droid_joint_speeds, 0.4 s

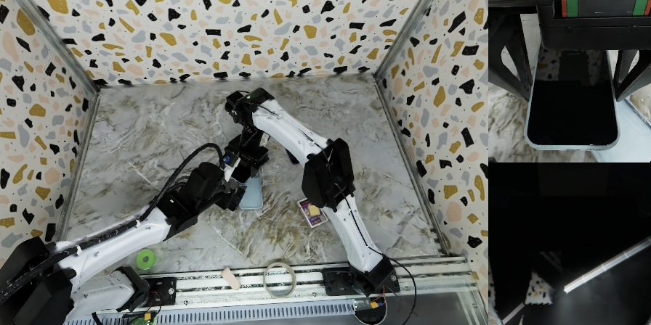R joints 36 142 132 -89 -22 73, 330 3 73, -30 21 -93, -63 -78 3, 74. L joints -46 81 40 -2 -6 -5, 277 43 99, 58 -46 -67, -62 -79 0, 92. Camera -8 10 775, 45 -1 -89, -5 -100 -1

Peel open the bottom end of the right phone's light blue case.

[0.00, -0.01, -0.01, 0.00, 0.00, 0.00, 0.64, 0.02, 0.23, 0.00, 0.29, 0.01, 0.01, 0.00]
